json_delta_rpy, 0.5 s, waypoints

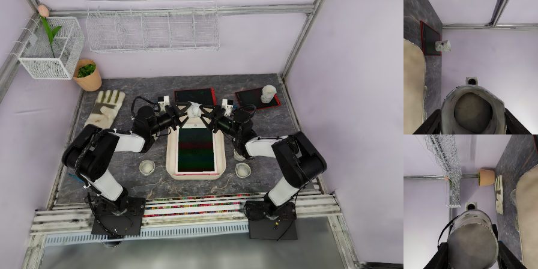R 343 -15 209, 55 84 -3, -4 -1 -100, 55. L 352 42 207, 55 -83 -2, 2 -1 100, 61. Camera -171 -7 916, 50 -1 -87, 2 -100 2

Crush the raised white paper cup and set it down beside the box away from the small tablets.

{"right": {"position": {"x": -7.0, "y": 8.6, "z": 1.9}, "rotation": {"roll": 0.4, "pitch": -0.6, "yaw": 3.4}, "grip": 0.53}, "left": {"position": {"x": -8.9, "y": -9.0, "z": -0.1}, "rotation": {"roll": -0.2, "pitch": 0.4, "yaw": -3.4}, "grip": 0.62}}
